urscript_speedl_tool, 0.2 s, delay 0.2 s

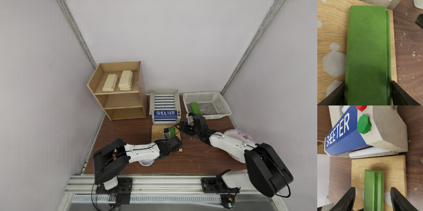R 140 699 377, -59 63 51, 72 69 -2, 52. L 78 755 275, 29 81 51, 95 -32 -3, 70. Camera 795, -1 77 64, 100 1 0

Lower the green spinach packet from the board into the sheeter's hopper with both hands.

speedl(in_tool([-0.011, -0.005, 0.013, 0.00, -0.01, -0.01]), a=5) # right
rq_move(109) # right
speedl(in_tool([0.007, -0.003, -0.012, -0.22, -0.08, -0.12]), a=5) # left
rq_move(76) # left
